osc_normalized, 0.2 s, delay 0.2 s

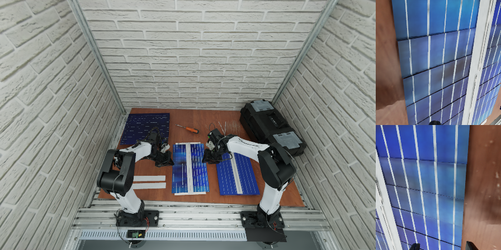R 286 -50 46, -4 41 -91, 3 -91 -41, 40. L 274 155 44, 0 -61 -80, 6 -79 61, 0. Camera -122 63 878, 64 0 -77, 1 -100 0

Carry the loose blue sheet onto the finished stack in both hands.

[0.000, 0.000, 0.000, 0.000, 0.000, 0.000, 0.14, -0.002, 0.003, -0.004, 0.000, 0.000, 0.000, 1.00]
